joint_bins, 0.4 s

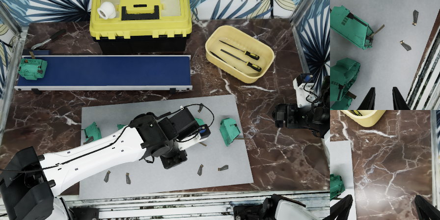R joints -19 71 54 -47 -7 -17, 283 -376 148, 43 -1 -90, -1 -100 1, 92. L joints -60 100 75 -49 3 8, 182 -32 114, 8 -28 -96, -93 -35 3, 28. Camera -4 6 871, 39 -1 -92, -2 -100 0

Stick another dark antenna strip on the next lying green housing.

128 128 128 128 128 128 254 110 164 168 125 125 121 79
